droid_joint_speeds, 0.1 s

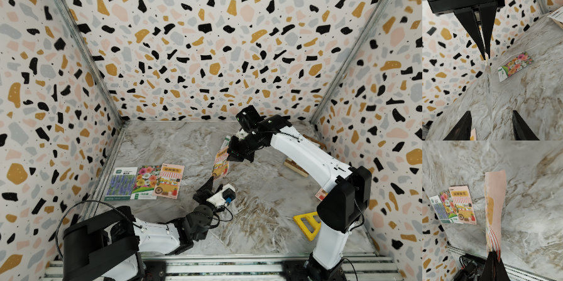R joints 31 111 106 -63 -20 50, 352 -23 199, 12 47 -87, -23 -84 -49, 3. L joints -64 89 23 58 -44 32, 262 31 165, 94 -33 -11, -33 -72 -61, 45. Camera -55 61 795, 64 -2 -77, -1 -100 1

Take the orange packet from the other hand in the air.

[0.00, 0.00, 0.00, 0.00, 0.00, 0.00, 1.00, 0.08, 0.13, 0.07, 0.05, 0.08, 0.02, 0.53]
